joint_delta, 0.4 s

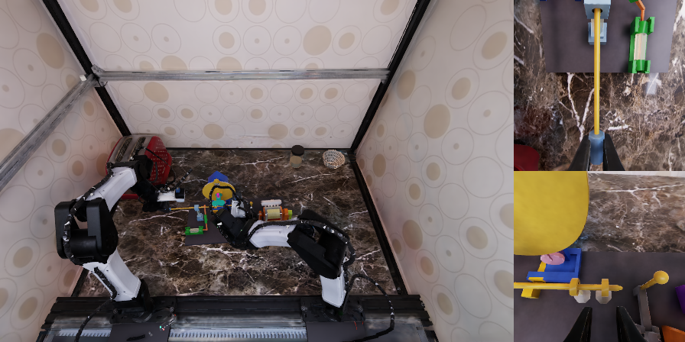R joints 59 108 60 -3 41 39, 319 9 80, 80 6 -60, 7 -100 1, 22. L joints 3 103 78 -65 14 91, 327 288 108, 1 -26 -97, -100 -6 0, 12. Camera -127 -56 885, 64 -1 -77, -1 -100 0

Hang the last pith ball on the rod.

R529475452598575471495 L506500499500500500488
